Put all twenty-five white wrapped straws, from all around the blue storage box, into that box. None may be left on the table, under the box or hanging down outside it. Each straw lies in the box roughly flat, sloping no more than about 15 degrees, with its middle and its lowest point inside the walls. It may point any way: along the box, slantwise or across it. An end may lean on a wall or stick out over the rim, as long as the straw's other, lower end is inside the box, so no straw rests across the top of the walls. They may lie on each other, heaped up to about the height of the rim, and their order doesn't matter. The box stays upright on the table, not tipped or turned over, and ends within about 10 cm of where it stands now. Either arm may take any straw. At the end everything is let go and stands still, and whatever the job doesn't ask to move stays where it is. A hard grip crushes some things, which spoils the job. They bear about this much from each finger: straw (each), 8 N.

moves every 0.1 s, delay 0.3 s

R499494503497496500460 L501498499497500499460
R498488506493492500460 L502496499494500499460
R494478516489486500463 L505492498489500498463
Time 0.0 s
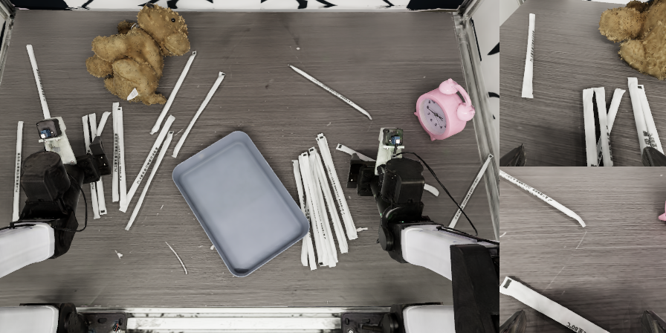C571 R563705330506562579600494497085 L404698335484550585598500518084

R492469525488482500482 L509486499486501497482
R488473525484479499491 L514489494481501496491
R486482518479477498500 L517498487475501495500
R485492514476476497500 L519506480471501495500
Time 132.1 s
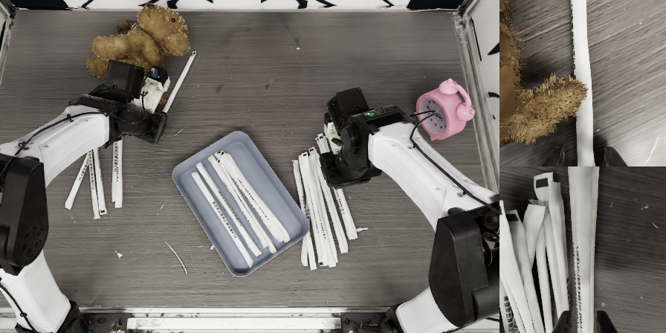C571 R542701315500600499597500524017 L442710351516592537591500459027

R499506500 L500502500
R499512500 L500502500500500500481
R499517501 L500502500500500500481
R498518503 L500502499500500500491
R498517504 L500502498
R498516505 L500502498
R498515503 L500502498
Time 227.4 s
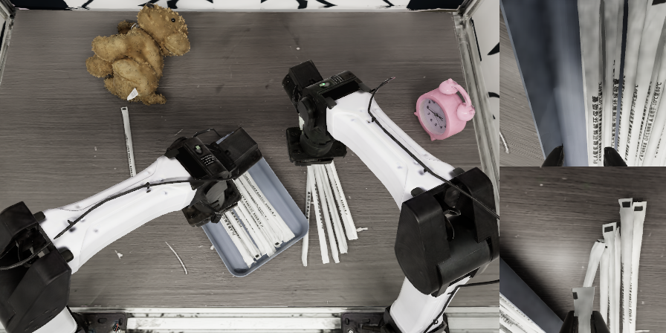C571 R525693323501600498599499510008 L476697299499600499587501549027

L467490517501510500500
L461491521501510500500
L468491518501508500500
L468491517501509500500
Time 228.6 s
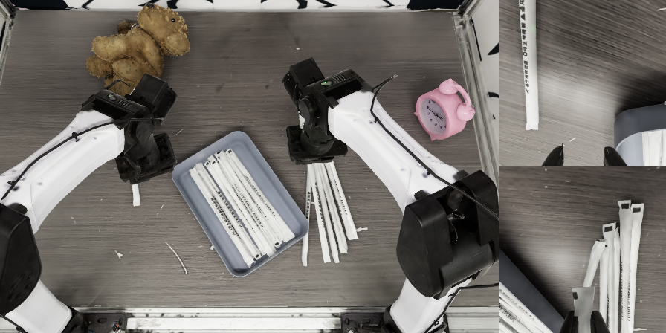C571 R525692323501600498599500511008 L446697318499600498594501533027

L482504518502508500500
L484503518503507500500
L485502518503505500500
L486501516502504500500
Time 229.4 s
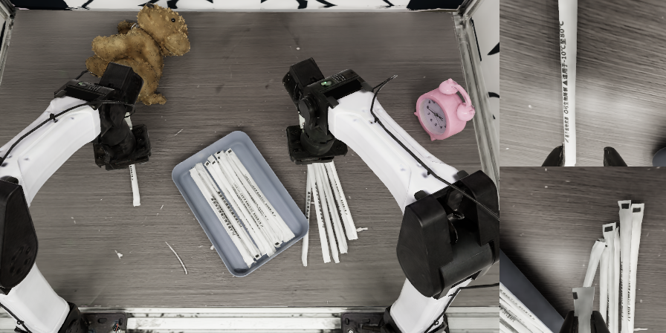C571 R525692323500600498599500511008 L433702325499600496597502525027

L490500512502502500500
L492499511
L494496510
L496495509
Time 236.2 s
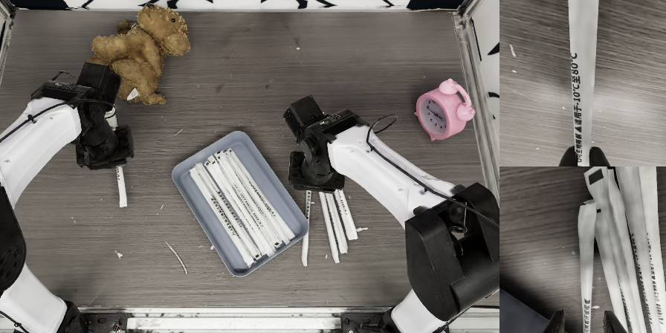C571 R526703313500600498599500489027 L426699324499600497598502522007

hold
hold
hold
hold
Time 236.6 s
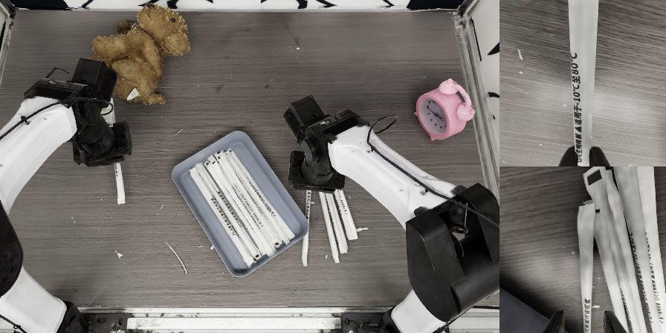C571 R526702313500600498599500488027 L426697324499600499598501521007

hold
hold
hold
hold
hold
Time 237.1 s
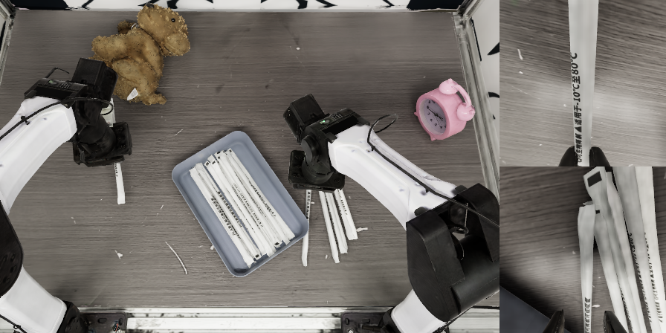C571 R526702313500600498599500488027 L426697324499600499598501521007

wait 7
R501503502500499500493
R501505505500499500493
R501510506
R501516507
R501521506
R501524504
R501522501
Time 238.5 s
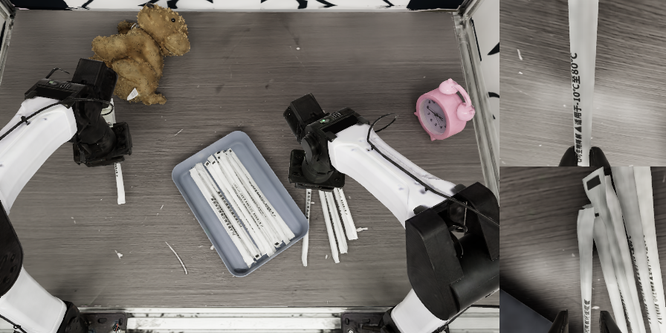C571 R526703314500600498599500488021 L426697324499600499598501521007

R503520499
R503516498
R503514498
R503512497
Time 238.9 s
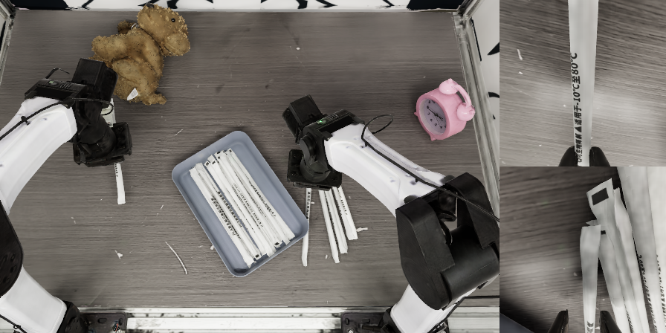C571 R526707315500600499599500488021 L426697324499600499598501521007

R503511496
R504510496
R504510496
R504510495
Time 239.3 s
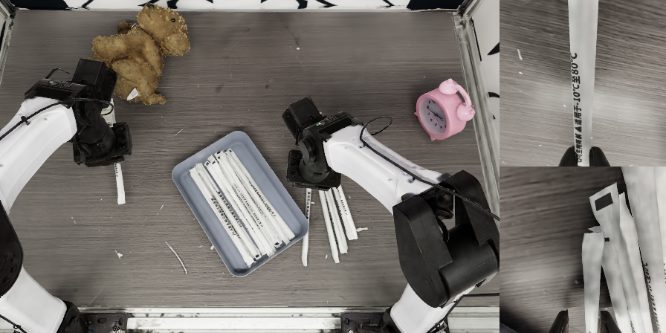C571 R526708316499600500599501488021 L426697324499600499598501521007

R503508496
R502504498 L505494498500499500500
L511487495500497500500
R501501499500500500488 L522481489500495500500
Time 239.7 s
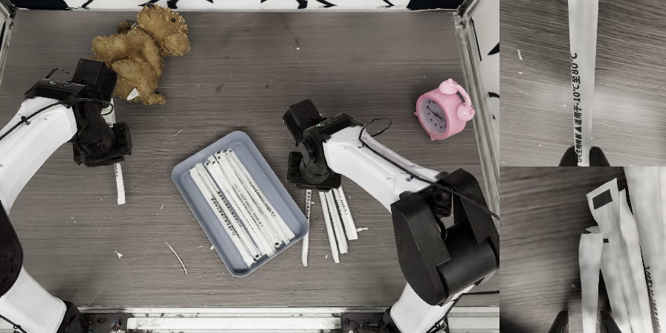C571 R526710315500600499599500489021 L426697324499600499598501521007

R501501499500500500488 L533476485500493500500
R501501499500500500494 L533475487502494500500
R501501498 L534475487503492499500
R501501498 L534477485502490499500
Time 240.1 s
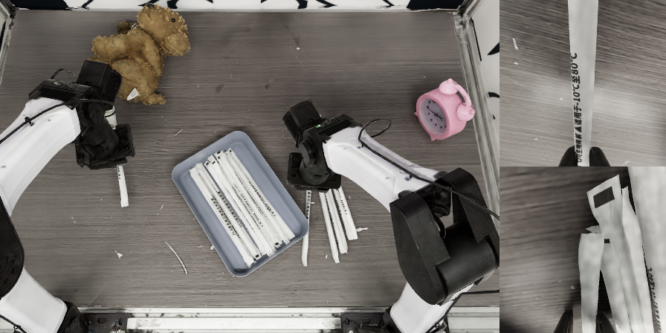C571 R526710315500600499599500489011 L429697322499600497597502524007

R501501498 L538478482502490499500
R501501498 L531480486502491499500
R501501498 L531481486502491499500
R501501498 L533481486502490499500
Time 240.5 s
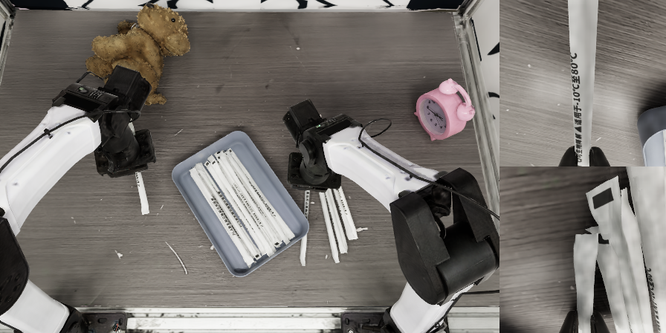C571 R526710315500600499599500489008 L440693317498600497596502528007

R501501498 L538481483502489499500
R501501498 L532483485502491499500
R501501498 L531486485501490500500
R501501498 L532487484501490500500
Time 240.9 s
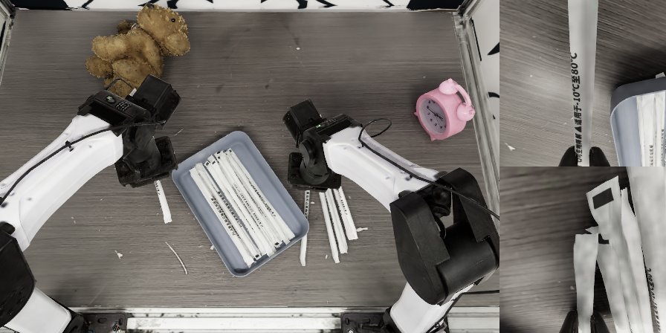C571 R526710315500600499599500489008 L453690311499600498594502534007

R501501498 L538488482501490500500
R501501498 L531492484500492500500
R506498500 L530499484499491501500
R510494501 L531504483498489502500
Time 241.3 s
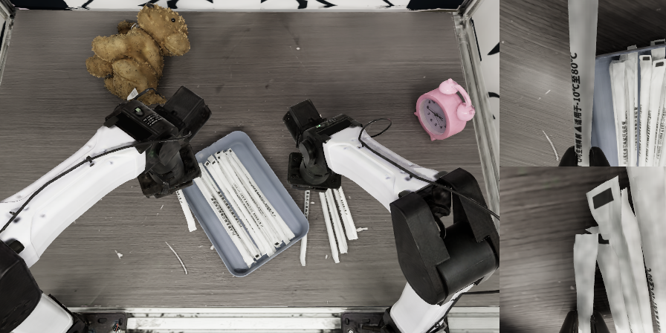C571 R526710315500600499599500489008 L463687306500600500592500540007

R513491503 L537506481499489501500
R512491502 L531504484499492501500
R508480501 L527511487500491500500
R504470501 L527518490501491500500
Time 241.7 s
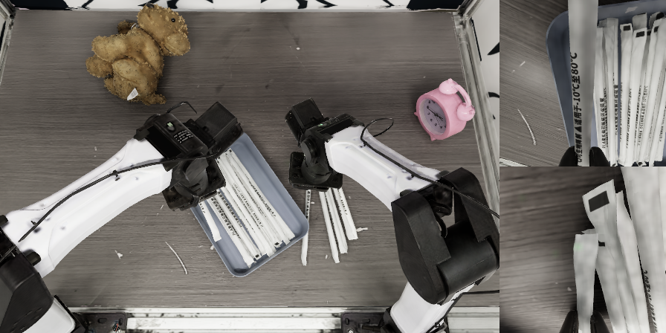C571 R528710316499600498599500489008 L474688301499600499589501546007

R503463502 L527523490501491500500
R498451505 L523530491500494500500
R494443505503499501500 L516534493500496500500
R494453502 L508529497500497500500
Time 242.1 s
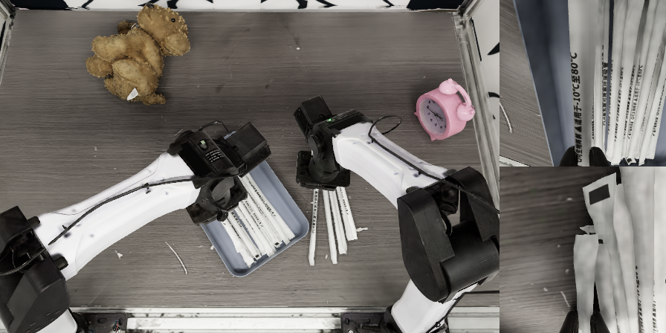C571 R531709315501600496599499489008 L481691297499600499586502551007

R497467499 L506522499
R500481494 L506512500501499499520
R499485496 L505508499501499500520
R497486499 L496495497500500500511
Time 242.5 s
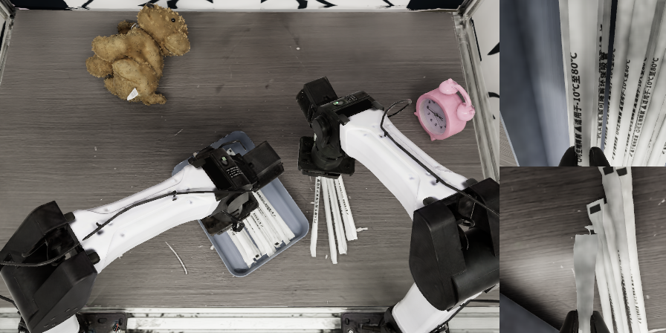C571 R530698318500600498599499489008 L484700295498600498584502554007

R497485500 L486484496
R496486502503500502500 L473477496499500501514
R496488503503500502500 L464469496500501501513
R497493502 L456468498500501501507
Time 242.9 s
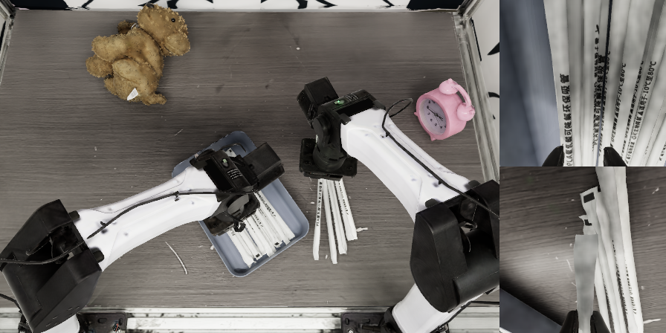C571 R531697316502600495599498489008 L485702295500600499583501555026

L467477497
L466483495499502502500
L463485495499503502500
L454483495499502502500
